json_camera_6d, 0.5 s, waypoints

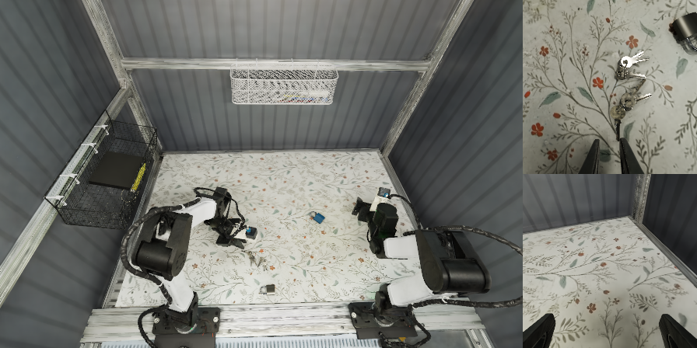R 426 113 946, 23 -47 85, 97 22 -14, 94. L -70 255 891, 53 67 53, -32 73 -60, 20. Camera 890, 1 -65 -76
{"right": {"position": [0.426, 0.113, 0.946], "rotation": [0.119, -0.855, -0.505, 0.965, 0.219, -0.142], "gripper": 0.094}, "left": {"position": [-0.070, 0.255, 0.891], "rotation": [0.786, -0.143, -0.601, -0.324, 0.732, -0.599], "gripper": 0.020}}

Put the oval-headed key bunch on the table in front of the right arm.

{"right": {"position": [0.426, 0.113, 0.946], "rotation": [0.119, -0.855, -0.505, 0.965, 0.219, -0.142], "gripper": 0.094}, "left": {"position": [-0.070, 0.262, 0.885], "rotation": [0.787, -0.168, -0.594, -0.325, 0.705, -0.630], "gripper": 0.020}}
